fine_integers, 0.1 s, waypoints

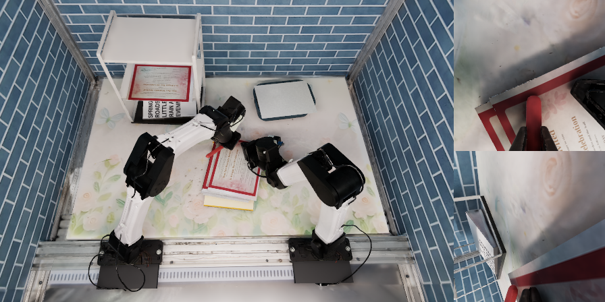R 382 -76 42, 74 44 -50, -44 -24 -86, 0. L 384 -15 67, 24 -19 -95, -59 -80 1, 12. Camera -123 17 963, 46 -3 -89, -2 -100 2
38228,-7555,4243,-18648,10883,-6062,0,38380,-1484,6705,28493,-9360,4443,1198

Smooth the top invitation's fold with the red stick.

37274,-8381,2736,-19210,10989,-5832,0,37869,-1115,5877,28845,-9110,4247,0
